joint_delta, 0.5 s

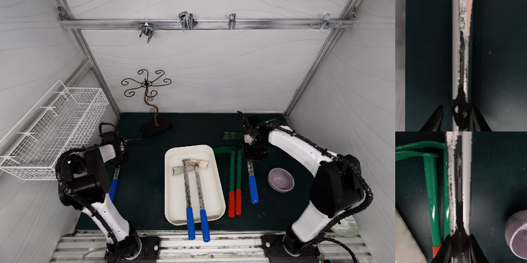R joints 20 102 83 -66 1 26, 329 -194 127, 9 0 -100, -12 -99 -1, 21. L joints 19 110 63 -19 -11 21, 384 476 27, 32 32 -89, 6 -95 -31, 34. Camera -58 61 794, 64 -1 -77, -2 -100 0

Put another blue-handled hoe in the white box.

R790614715330579731485 L500503495502501500501
